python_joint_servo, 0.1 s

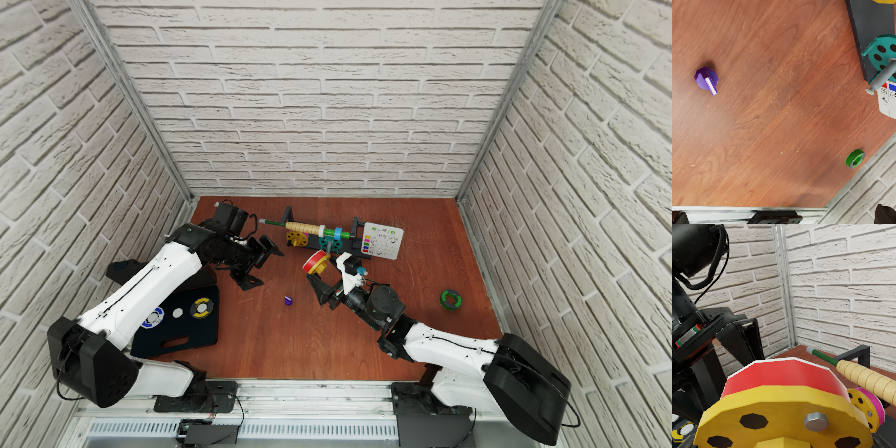R joints 50 67 21 52 1 8, 243 -22 264, 66 75 9, 75 -64 -14, 76. L joints -21 81 73 -58 22 -71, 277 123 210, 21 -49 -84, 64 -58 50, 90. Camera -112 -58 881, 63 0 -78, 1 -100 0
right.servo_j([0.879, 1.166, 0.369, 0.904, 0.019, 0.134])
right.gripper.move(0.076)
left.servo_j([-0.375, 1.414, 1.278, -1.010, 0.388, -1.239])
left.gripper.move(0.090)

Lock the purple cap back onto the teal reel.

right.servo_j([1.032, 1.159, 0.360, 0.863, 0.448, 0.096])
right.gripper.move(0.069)
left.servo_j([-0.402, 1.468, 1.227, -1.088, 0.207, -1.337])
